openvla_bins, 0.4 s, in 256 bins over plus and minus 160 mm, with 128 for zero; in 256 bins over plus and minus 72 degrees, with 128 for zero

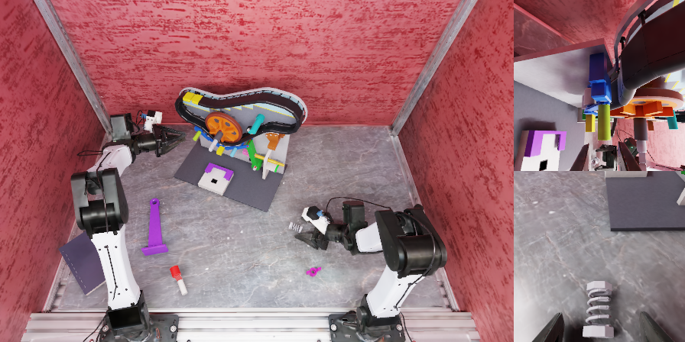R 148 185 1022, -82 -2 58, 39 -76 52, 62. L -249 -112 1034, 89 -20 41, 27 -48 -83, 24. Camera 962, 3 -57 -82

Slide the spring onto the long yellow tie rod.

128 128 128 128 128 128 172 128 128 128 128 128 128 68
